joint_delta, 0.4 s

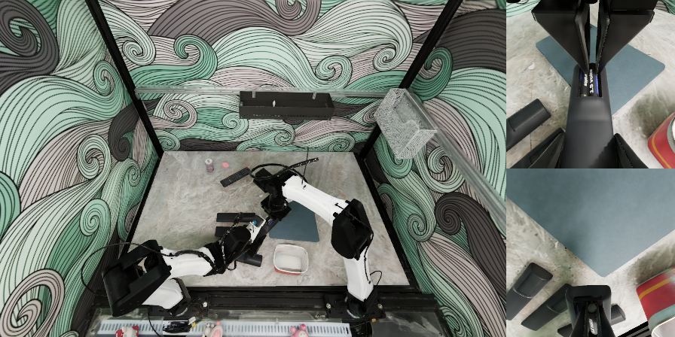R joints 42 120 104 -75 -1 87, 291 -30 107, -2 0 -100, -71 -71 1, 10. L joints -54 80 23 25 -10 -6, 232 29 87, 62 -58 -52, -68 -73 0, 44. Camera -119 64 901, 64 -1 -77, 1 -100 2

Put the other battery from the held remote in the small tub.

R500498504499500500496 L498499499508499499456
